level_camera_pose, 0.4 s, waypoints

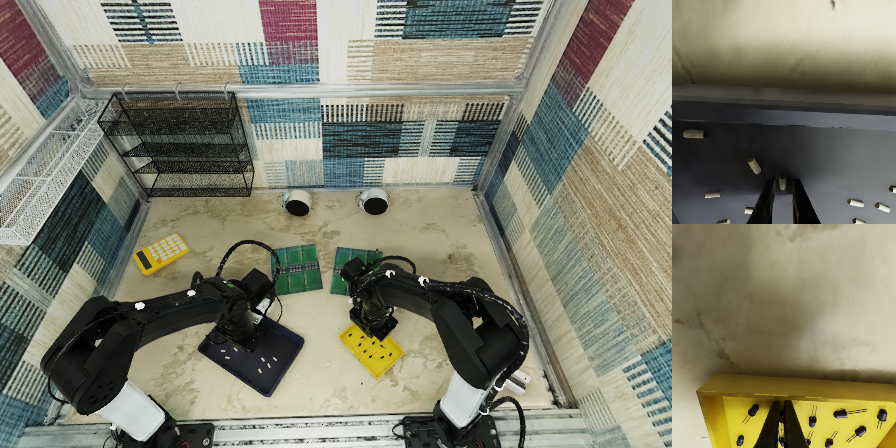R 83 868 358, -1 100 -1, 72 0 -70, 3. L -222 868 330, 0 100 0, 89 0 -46, 13. Camera 884, 0 77 63, 100 1 0
R521717339499600499572500430003 L444717333500600500589500454013

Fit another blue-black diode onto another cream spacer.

R521717339499600498571499430000 L444717333500600500589500454000
